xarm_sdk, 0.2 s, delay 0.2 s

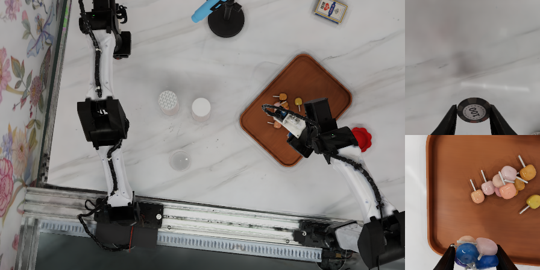R 280 -150 79, 13 23 -96, 86 -52 -1, 45. L 468 392 54, 0 0 -100, 12 -99 0, 39. Camera 131 116 1333, 9 0 -100, 11 -99 1
right.set_servo_cartesian([279.7, -149.7, 79.1, -179.5, -15.3, 58.7])
right.set_gripper_position(412)
left.set_servo_cartesian([468.2, 392.3, 54.5, 179.9, 0.0, 6.9])
left.set_gripper_position(351)

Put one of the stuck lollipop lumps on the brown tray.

right.set_servo_cartesian([268.8, -160.5, 46.7, -180.4, -16.0, 58.5])
right.set_gripper_position(225)
left.set_gripper_position(284)
